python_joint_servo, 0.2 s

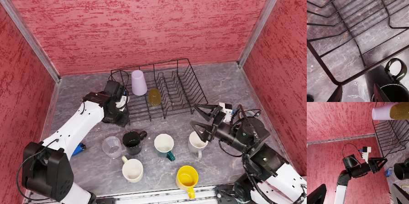R joints 30 35 29 0 -15 95, 228 -124 292, 70 70 -10, -14 0 -99, 94. L joints -23 93 75 -56 1 0, 322 162 138, 24 -13 -96, -40 -91 2, 47. Camera -82 43 854, 56 -4 -83, -9 -100 -2
right.servo_j([0.521, 0.610, 0.508, 0.006, -0.269, 1.658])
right.gripper.move(0.094)
left.servo_j([-0.398, 1.624, 1.311, -0.977, 0.025, 0.005])
left.gripper.move(0.047)

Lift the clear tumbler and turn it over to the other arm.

left.servo_j([-0.316, 1.428, 1.188, -1.108, 0.010, -0.059])
left.gripper.move(0.036)
